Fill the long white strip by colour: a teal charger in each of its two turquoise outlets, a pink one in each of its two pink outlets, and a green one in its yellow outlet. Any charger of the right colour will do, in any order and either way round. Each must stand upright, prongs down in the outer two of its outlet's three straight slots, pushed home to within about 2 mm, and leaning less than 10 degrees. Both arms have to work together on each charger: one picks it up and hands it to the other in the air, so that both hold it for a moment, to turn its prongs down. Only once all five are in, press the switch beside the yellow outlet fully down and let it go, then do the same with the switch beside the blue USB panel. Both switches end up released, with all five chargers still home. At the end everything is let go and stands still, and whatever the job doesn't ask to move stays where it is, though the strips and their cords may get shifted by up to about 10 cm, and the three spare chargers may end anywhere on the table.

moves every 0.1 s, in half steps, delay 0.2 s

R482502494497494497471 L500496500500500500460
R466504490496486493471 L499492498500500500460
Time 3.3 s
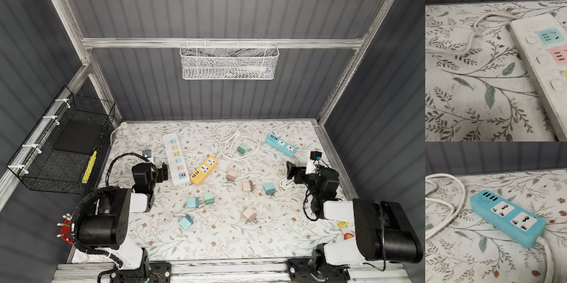C550 R591687377488529595599511509096 L434697381489542590599506509096

R439506481493476487484 L499484496500500500469
R421502475492468484500 L501474496502500499489
R429502475492472484500 L501466496504500499495
R427506474489470482500 L501460498
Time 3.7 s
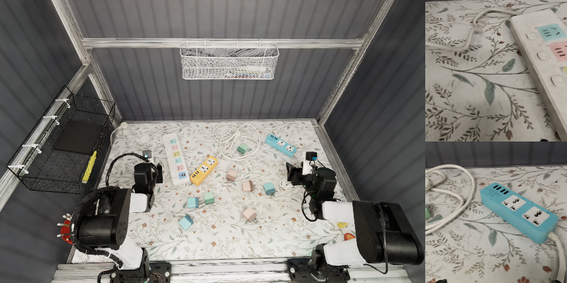C550 R586688376483533593599508515067 L434698380489544589599506509049

R423510475487468481500 L501458496502502499500
R433504481490472484500 L501462498
R431498483492470484500 L504462501500504500500
R429496482491470482500 L507464504498506501500
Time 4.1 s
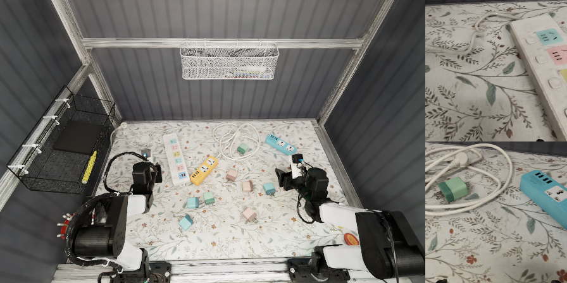C550 R573690371471540587595501531067 L434694379489544589599506509047

R434494484492472484500 L507470504498506501500
R431494481492472484500 L509470504498508501500
R430496479491470482500 L510472506496510501500
R437496481493474483500 L510472506498508501500
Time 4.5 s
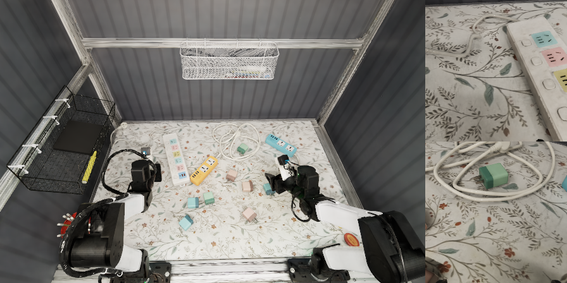C550 R562692368461548579589496546067 L435691378491546588600505507047

R433496482492472484500 L510472508498510501500
R430500479491470482500 L510476508496512501500
R438502483492474484500 L511478510498512501500
R434506478489472482500 L511476510498512501500
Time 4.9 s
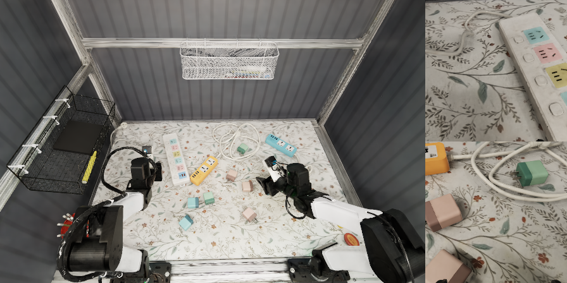C550 R551692365454554570580492560067 L437691378495549587600505503047

R430510477487472481500 L511480510496514501500
R437506480489474482500 L509478510496512501500
R434506478489472482500 L509480510496512501500
R434510476487470481500 L513484509494514502500
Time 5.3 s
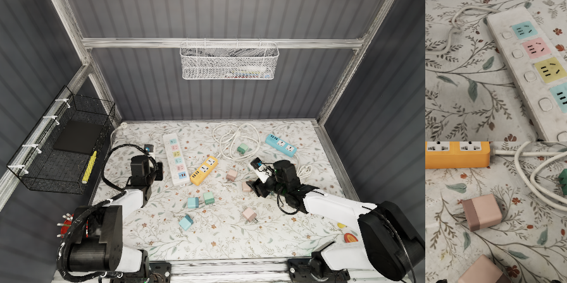C550 R539693361448562559569489572067 L439691379500553585600504497047

R439508479489474482500 L510486508496512501500
R434508476489472482500 L511488510494512500500
R430510471487470481500 L511492510494514500500
R438508477487472483500 L509492510494512500500
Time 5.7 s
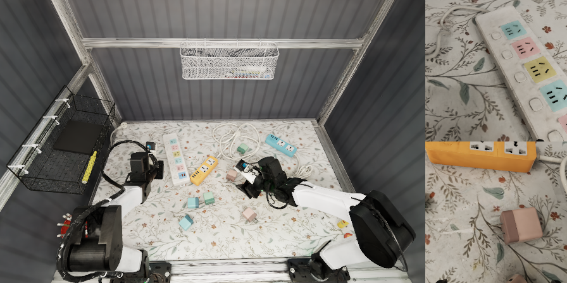C550 R528694358446569548556488582067 L441690380505556583600504492047

R435508474487470483500 L510496508492514500500
R434510470487468481500 L512496507490514501500
R438510469487470483500 L510496508492512500500
R433510464485468483500 L510496508492512500500
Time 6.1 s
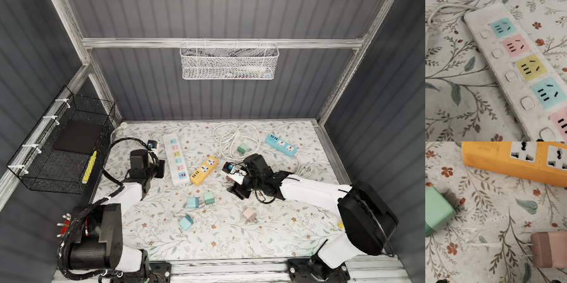C550 R517695355446576536543488589067 L443690380510559580599503486047

R432512462483466482500 L512498507492514500500
R439510466483470484500 L510496508492512500500
R438510461483468484500 L510494508494514500500
R443512457483468482500 L510494508494514500500
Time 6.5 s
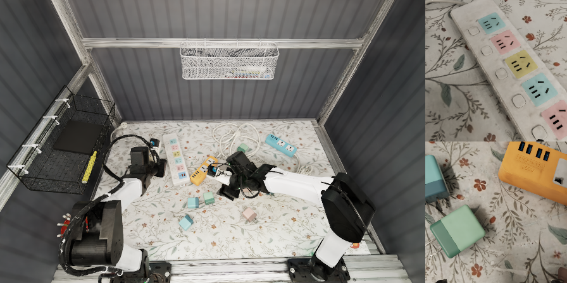C550 R505696353448582525528489595067 L445690381514563577598501480047

R442510460483468484500 L510496508494512500500
R464510464484476488500 L508496506494510500500
R474510465484480488500 L505494505496508501500
R479510468485482490500 L505494505496508501500
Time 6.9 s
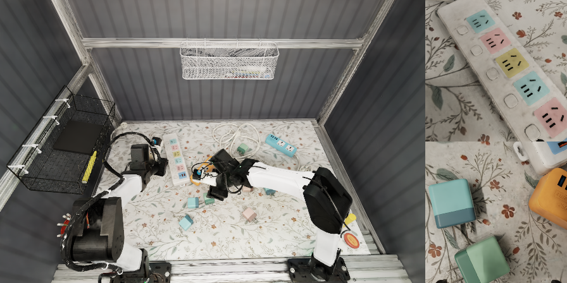C550 R495697350452586515514491599067 L446691381519565573597500475047

R472506472485482491500 L506492507498508501500
R473508470487482491500 L506492509498508501500
R478506471488484493500 L504492507498508501500
R480506472488486493500 L504490507498506501500
